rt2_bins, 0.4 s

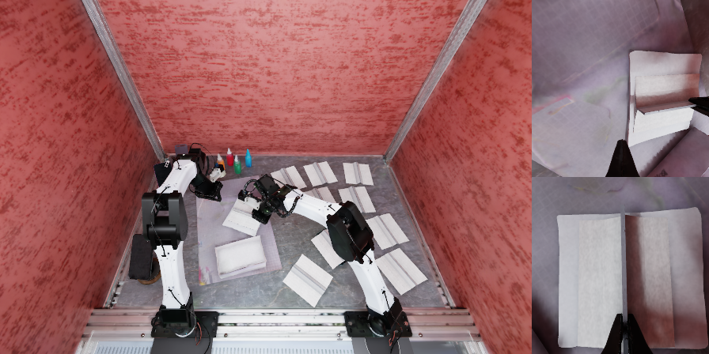R 376 94 35, 16 46 -87, 92 -38 -3, 3. L 428 241 82, 4 -39 -92, -35 -87 35, 0. Camera -118 62 891, 63 -1 -77, 0 -100 1

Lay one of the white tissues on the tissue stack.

0 127 129 126 128 128 128 218 128 128 128 128 128 128 255
